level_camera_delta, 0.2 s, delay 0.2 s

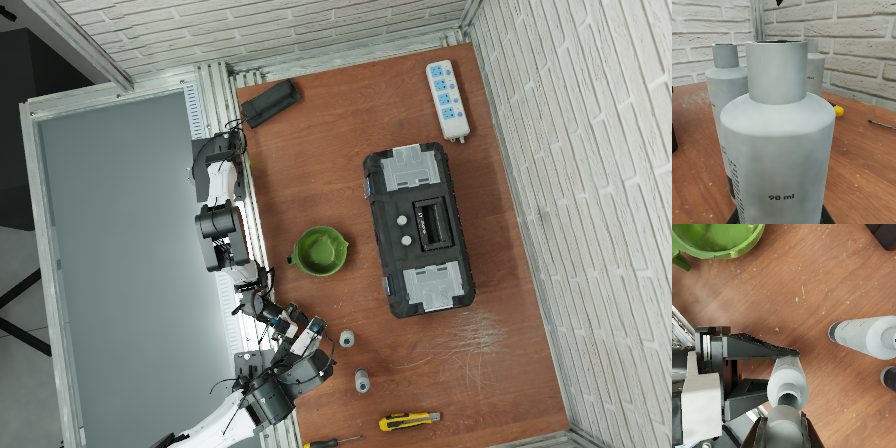R -76 1142 -133, 18 92 34, 87 2 -50, 20. L -70 1257 -123, 88 1 -48, -48 1 -88, 34. Camera 1332, -1 99 13, 100 1 0

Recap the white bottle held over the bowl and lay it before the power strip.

R504510504501500498480 L500499500500500500466
